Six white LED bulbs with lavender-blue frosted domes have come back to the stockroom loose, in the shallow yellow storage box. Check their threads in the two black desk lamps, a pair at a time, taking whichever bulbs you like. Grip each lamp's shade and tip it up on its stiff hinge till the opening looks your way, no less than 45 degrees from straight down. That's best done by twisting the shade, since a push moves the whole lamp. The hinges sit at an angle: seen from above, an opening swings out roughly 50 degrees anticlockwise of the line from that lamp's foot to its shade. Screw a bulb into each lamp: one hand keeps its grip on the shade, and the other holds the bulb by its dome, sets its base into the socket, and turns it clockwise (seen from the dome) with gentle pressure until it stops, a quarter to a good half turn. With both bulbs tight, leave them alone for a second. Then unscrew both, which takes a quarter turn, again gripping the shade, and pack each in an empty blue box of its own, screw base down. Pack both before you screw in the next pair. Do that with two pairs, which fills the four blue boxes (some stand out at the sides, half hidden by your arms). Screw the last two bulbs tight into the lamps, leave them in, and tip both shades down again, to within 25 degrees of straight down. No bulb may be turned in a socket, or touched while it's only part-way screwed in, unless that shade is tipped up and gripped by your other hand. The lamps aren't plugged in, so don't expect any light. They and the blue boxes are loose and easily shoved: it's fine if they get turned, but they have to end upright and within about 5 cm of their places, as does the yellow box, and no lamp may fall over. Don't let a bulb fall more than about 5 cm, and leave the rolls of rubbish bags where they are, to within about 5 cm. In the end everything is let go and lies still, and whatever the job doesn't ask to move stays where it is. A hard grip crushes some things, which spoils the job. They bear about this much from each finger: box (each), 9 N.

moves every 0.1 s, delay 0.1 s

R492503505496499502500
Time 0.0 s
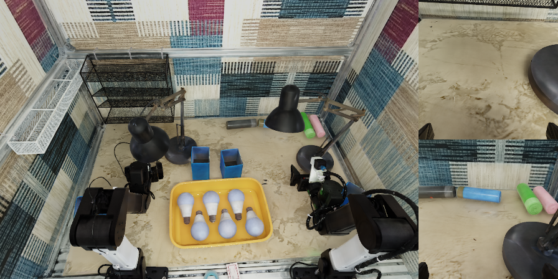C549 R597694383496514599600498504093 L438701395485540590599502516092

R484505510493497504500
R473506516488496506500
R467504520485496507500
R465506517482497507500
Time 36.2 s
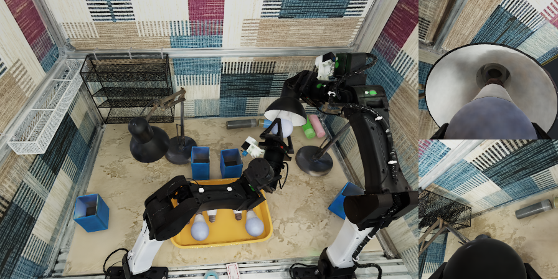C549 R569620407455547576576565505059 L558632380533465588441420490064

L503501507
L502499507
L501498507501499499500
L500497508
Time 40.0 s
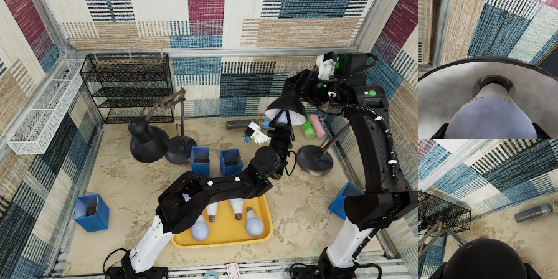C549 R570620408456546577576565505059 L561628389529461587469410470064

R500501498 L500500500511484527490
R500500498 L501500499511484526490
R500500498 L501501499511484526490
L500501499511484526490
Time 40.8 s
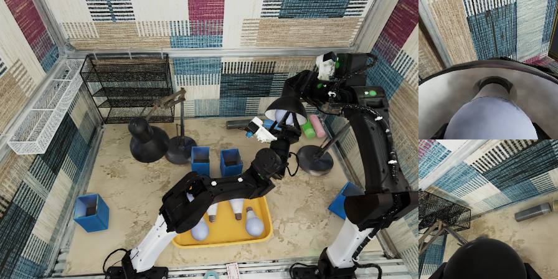C549 R570620408456546577576564506059 L562627388525457586523416451064

L500500500510483527490
L500500500510483528490
L501501500511483528490
L500501500511484528490
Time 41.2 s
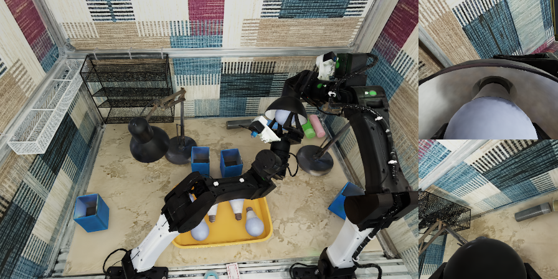C549 R570620408456546577576564506059 L562627388524454586549429449064

L500501500511484528490
L500501501511484528490
L501501501511484528490
L501501501511484528490
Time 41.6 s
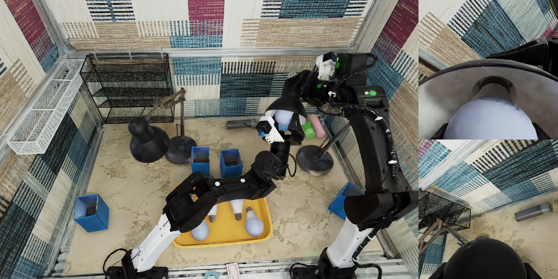C549 R570620408455546577576564506059 L563627388523452585570448452064

L501501502511484529490
L500500502511483530490
L500500502512483531490
L500501502513481535490
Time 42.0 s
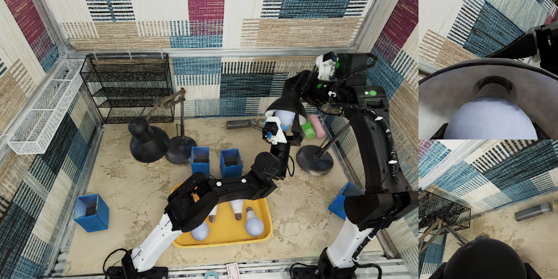C549 R570620408455546577576564506059 L563627387522451584582462456064

L500501502514480536490
L500500500500500500490
L500500500500500500490
R502500502
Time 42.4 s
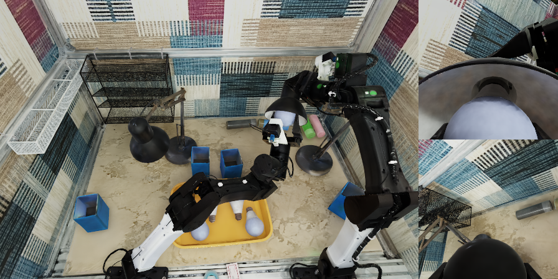C549 R569620407454546576576564507059 L563627387521448583585467458064

R502500501
R502500501
R501500501497503504490 L500501501500500502523
R501500501496504507490 L500501501500500501523
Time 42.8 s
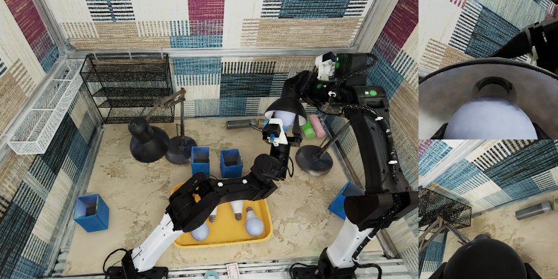C549 R569621407454546576576564507059 L563627387522448583585468458071

R502499501495506508490 L499501501499499501516
R503499502495507510490 L498501498
R503499502495507510490 L496509484
R504499503495507510490 L491515472
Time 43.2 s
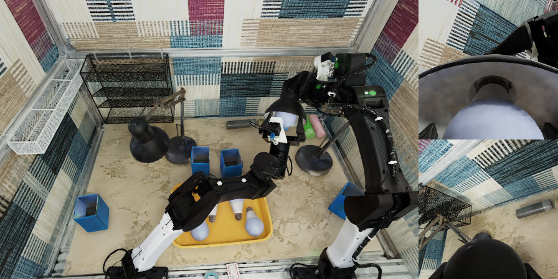C549 R569621407454547575577564507059 L563627388523449583585470458086

R504499503495507510490 L490515474
R504499502495507510522 L490511477497499497500
R504499502495507510522 L486505483495500494500
R503498503496506509517 L487515495490499495500
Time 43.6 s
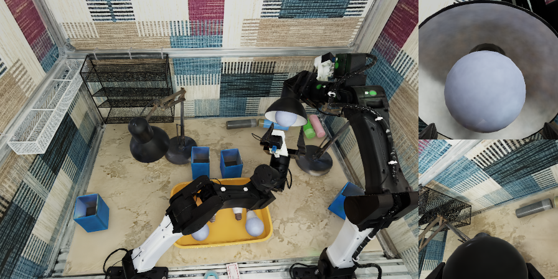C549 R569621406455548575575566503079 L564636381527452584586472457086

R502496505499505507500 L491525505486499497500
R509489497500503505500 L495532512483498499500
R516482489501502504500 L496540516481497502500
R514482487 L495532513485497501500
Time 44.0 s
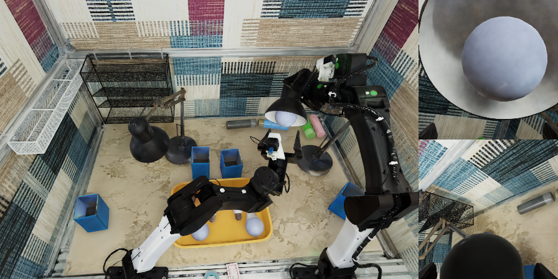C549 R571620405456548576572569498079 L565645383527464589586467460086

R512481481503499498500 L491531517484495501500
R505483475504497494500 L486533523483492501500
R502488480503497494500 L486526520486493501500
R498491483505497490500 L481521525488491499500
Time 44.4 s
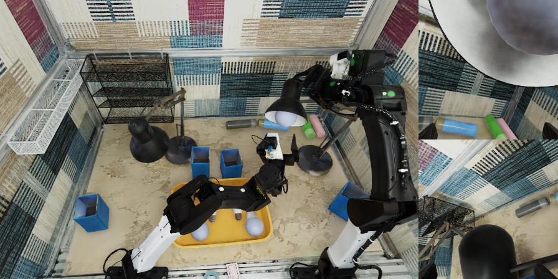C549 R575613399458546578573568500079 L564655389526478594588465468086

R495494486506497487500 L477516529489491497500
R492497488507497484500 L475514533489490495500
R491499488508498483500 L470515534489491496500
R493501489508499482500 L468517531489492497500
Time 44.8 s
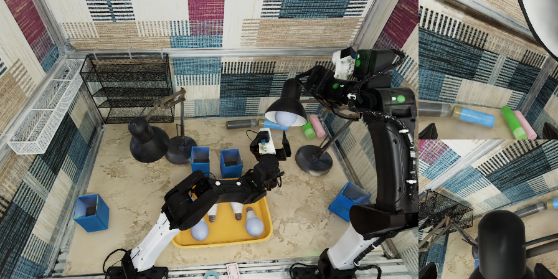C549 R572609393460544580580560507079 L558661400519488598590462478086

R494500491509499481500 L467520528489494499500
R497499499508500485500 L475512517492496498500
R495498496509499483500 L471508510489500502500
R493498492511499480500 L466506506486503505500
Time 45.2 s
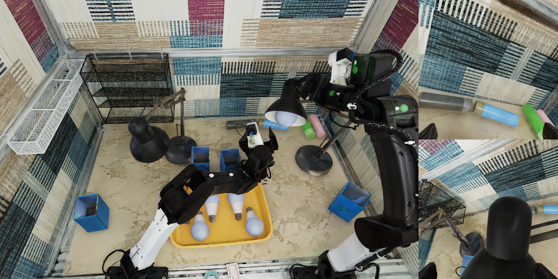C549 R570608388465544583587549511079 L550668408514498599592462487086

R493499493509498483500 L471500502489503504500
R492497487511498481500 L467500495486503504500
R491497484513498479500 L466508486483505506500
R485503478513495477500 L462517474478506508491
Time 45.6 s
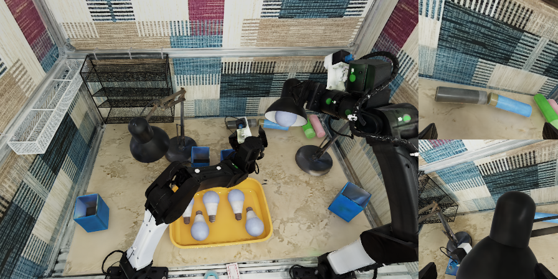C549 R566607380469542585593531518080 L540670409518515597593466488086

R486503477514495477500 L462515469478506507491
R492501486513497482500 L469511474482504505482
R491504487512497483500 L471512470482503504482
R488507487512496483500 L472515465482503504482
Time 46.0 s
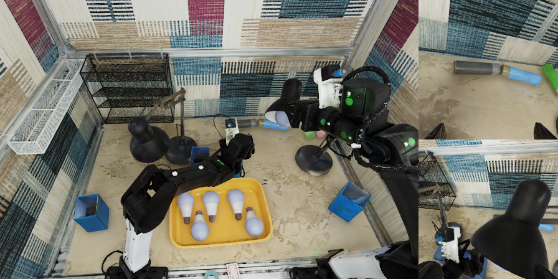C549 R562607370470537588595512528080 L531671402524535591594469487063

R485510487511496483500 L472516464482502504482
R484516488512496483510 L472513461483501504487
R483521491512496483510 L473512460482501504495
R483523494511497484505 L475514462484500504500
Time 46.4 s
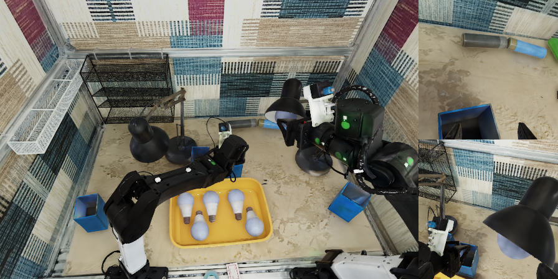C549 R557612362468535588593494537089 L524674391526551582595470488045

R483526501512499484500 L477519460483500506500
R483529506513502484500 L478524459482499508500
R485529508512503485500 L481524460483500508500
R486529507514504485500 L479525459483499509500
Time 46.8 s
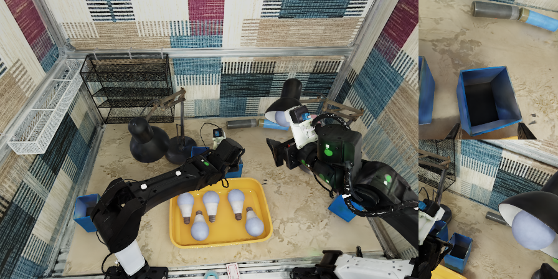C549 R551624359470533589589475539089 L520679380525566571596473492045

R488528506515505486500 L477524458483498510500
R490527504515505488500 L477522460484498510500
R493526502515507489500 L475521458484498510500
R495526500516508490500 L473520458483497511500
